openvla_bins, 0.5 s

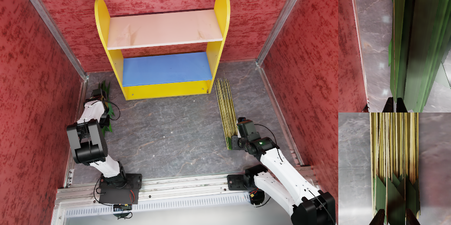R 336 140 947, 2 4 100, 100 -3 -2, 21. L -379 75 995, -44 48 76, 89 10 45, 2. Camera 968, -2 -48 -88

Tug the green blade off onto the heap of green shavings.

128 130 132 120 127 127 0 128 130 131 125 129 128 0
